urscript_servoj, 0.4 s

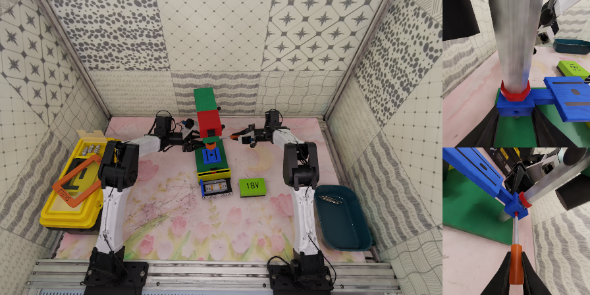R joints 5 146 114 -18 -68 -101, 549 -97 82, 15 94 -29, 66 12 74, 17. L joints -11 141 99 3 63 36, 523 51 85, 18 -95 -26, -98 -18 0, 48. Camera -120 -50 883, 60 2 -80, 2 -100 0
servoj([0.0851, 2.5568, 1.9834, -0.3179, -1.1885, -1.7591]) # right
rq_move(209) # right
servoj([-0.1954, 2.4576, 1.7308, 0.0450, 1.1047, 0.6257]) # left
rq_move(123) # left

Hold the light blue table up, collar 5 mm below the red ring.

servoj([0.1119, 2.5554, 1.9964, -0.3098, -1.1664, -1.7523]) # right
rq_move(227) # right
servoj([-0.1956, 2.4576, 1.7300, 0.0450, 1.1031, 0.6273]) # left
rq_move(139) # left
